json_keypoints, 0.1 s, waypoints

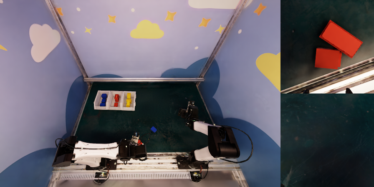R 369 -350 63, 76 -20 -62, -27 -96 -1, 97. L 71 89 82, 33 -14 -94, -34 -94 2, 40. Camera -113 48 908, 63 -1 -78, -1 -100 0
{"right": {"points": [277.9, -325.3, 136.9, 384.8, -293.6, 63.6, 353.3, -405.9, 62.0]}, "left": {"points": [32.0, 105.5, 194.0, 60.9, 61.0, 82.3, 81.2, 117.3, 81.1]}}

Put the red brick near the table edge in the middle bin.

{"right": {"points": [278.1, -325.2, 137.3, 385.2, -293.5, 64.2, 353.6, -405.8, 62.4]}, "left": {"points": [22.1, 105.8, 190.7, 55.2, 63.2, 79.5, 74.9, 119.3, 79.8]}}
